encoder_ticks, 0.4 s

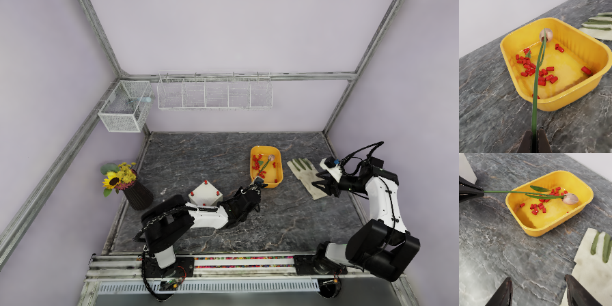R joints -30 75 64 -69 -53 -78, 274 -307 202, 49 65 -58, 79 -61 -1, 49. L joints -62 100 47 23 -35 -1, 295 -45 107, 84 -35 -41, -48 -83 -27, 3. Camera -124 60 877, 63 -1 -78, -2 -100 0
1707,2905,2771,1267,1440,1166,49,1344,3183,2588,2313,1646,2041,3

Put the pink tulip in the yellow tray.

1707,2905,2771,1267,1440,1166,49,1345,3209,2560,2377,1640,2055,0
